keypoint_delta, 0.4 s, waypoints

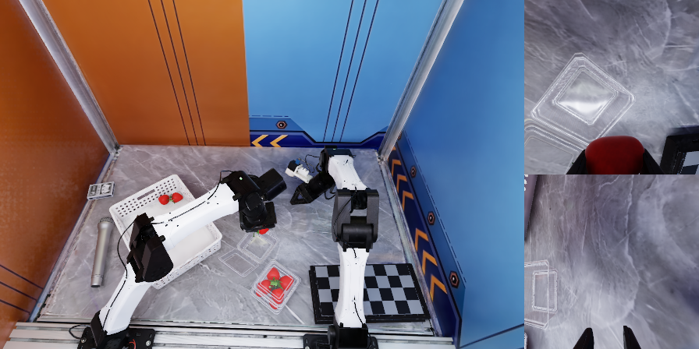R 107 840 576, -63 77 -3, 54 47 70, 23. L -5 788 443, 18 98 12, 98 -19 10, 38. Camera 920, -1 77 64, 100 1 0

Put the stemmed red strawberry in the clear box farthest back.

R500500500502502503497498497 L514530504475509488496498487
